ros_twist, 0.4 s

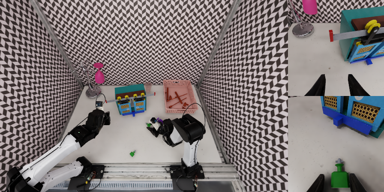R 298 -85 15, 52 75 -41, 83 -56 1, 41. L 295 204 207, 86 0 -51, 0 -100 0, 36. Camera -119 -55 878, 64 1 -77, 0 -100 -1

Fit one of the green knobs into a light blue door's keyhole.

right_twist: {linear: {x: 0.001, y: 0.000, z: 0.000}, angular: {x: 0.00, y: 0.01, z: -0.01}}
right_gripper: {position: 0.041}
left_twist: {linear: {x: 0.000, y: 0.000, z: 0.000}, angular: {x: 0.00, y: 0.00, z: 0.00}}
left_gripper: {position: 0.037}
